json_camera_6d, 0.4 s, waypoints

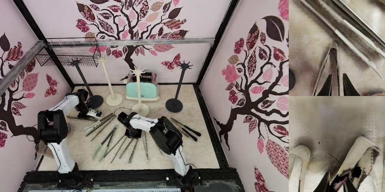R -68 281 897, 1 63 78, 99 12 -10, 23. L -402 159 956, 2 64 77, -16 76 -63, 19. Camera 883, -2 -64 -77
{"right": {"position": [-0.068, 0.281, 0.897], "rotation": [0.155, -0.768, 0.622, 0.988, 0.116, -0.102], "gripper": 0.023}, "left": {"position": [-0.402, 0.159, 0.956], "rotation": [0.987, 0.115, -0.114, -0.162, 0.763, -0.625], "gripper": 0.019}}

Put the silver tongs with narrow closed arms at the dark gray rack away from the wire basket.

{"right": {"position": [-0.066, 0.290, 0.906], "rotation": [0.162, -0.757, 0.633, 0.986, 0.106, -0.126], "gripper": 0.000}, "left": {"position": [-0.402, 0.159, 0.956], "rotation": [0.986, 0.119, -0.114, -0.164, 0.761, -0.628], "gripper": 0.019}}
